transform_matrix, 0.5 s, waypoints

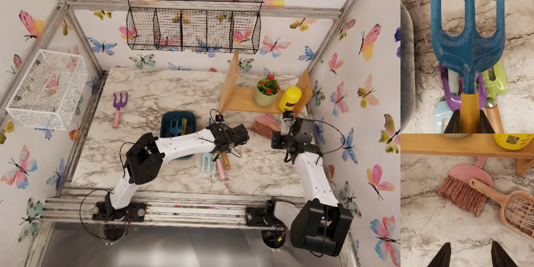R 301 -335 128, 63 2 -78, 2 -100 -1, 46. L 275 -82 91, 46 0 -89, 0 -100 0, 22. Camera -126 -6 914, 48 0 -88, 3 -100 2
right matrix: 0.778 0.016 0.629 0.301 0.008 -1.000 0.016 -0.335 0.629 -0.007 -0.778 0.128; gripper: 0.046
left matrix: 0.886 0.000 0.464 0.275 -0.001 -1.000 0.003 -0.082 0.464 -0.004 -0.886 0.091; gripper: 0.022

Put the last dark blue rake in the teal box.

left matrix: 0.865 0.144 0.480 0.296 0.120 -0.990 0.080 0.061 0.487 -0.012 -0.873 0.101; gripper: 0.015
